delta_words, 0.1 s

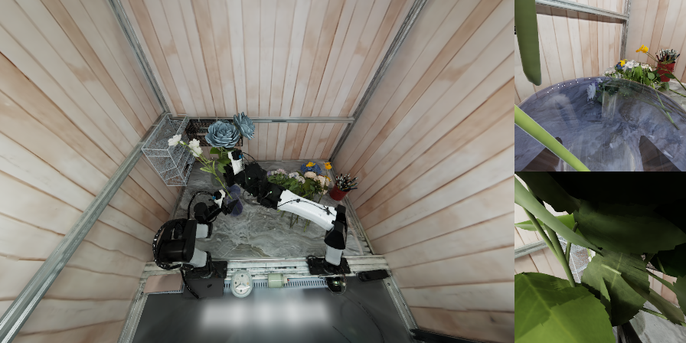R -138 473 429, -76 1 66, 64 19 74, 25. L -134 728 426, 73 1 68, 68 -2 -73, 70. Camera 897, 0 77 64, 100 -1 0

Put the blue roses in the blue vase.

R left 3 down 30 away 2 tipnear 5 tipright 7 close 25 L right 0 tipaway 0 close 41
